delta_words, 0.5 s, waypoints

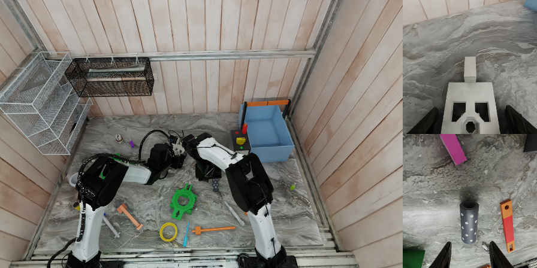R 26 840 439, 25 97 0, 97 -25 2, 47. L -141 885 607, 39 50 78, 89 1 -45, 79. Camera 903, -2 78 63, 100 3 0

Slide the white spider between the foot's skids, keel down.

R open 1 L left 1 down 2 near 2 tipaway 0 open 1
